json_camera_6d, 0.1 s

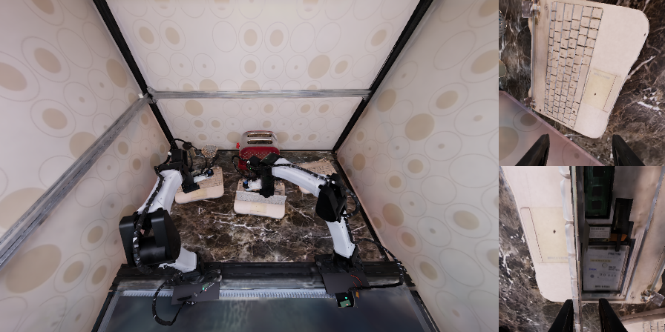R 88 141 779, 6 62 78, 12 -78 61, 23. L -282 86 764, -7 29 95, 36 90 -25, 60. Camera 799, 0 -64 -77
{"right": {"position": [0.088, 0.141, 0.779], "rotation": [-0.991, -0.057, 0.124, 0.121, -0.780, 0.614], "gripper": 0.023}, "left": {"position": [-0.282, 0.086, 0.764], "rotation": [0.930, -0.327, 0.166, 0.360, 0.899, -0.249], "gripper": 0.060}}

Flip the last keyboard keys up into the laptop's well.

{"right": {"position": [0.065, 0.137, 0.808], "rotation": [-0.993, -0.104, 0.055, 0.116, -0.792, 0.599], "gripper": 0.028}, "left": {"position": [-0.282, 0.086, 0.764], "rotation": [0.930, -0.327, 0.166, 0.361, 0.899, -0.248], "gripper": 0.060}}
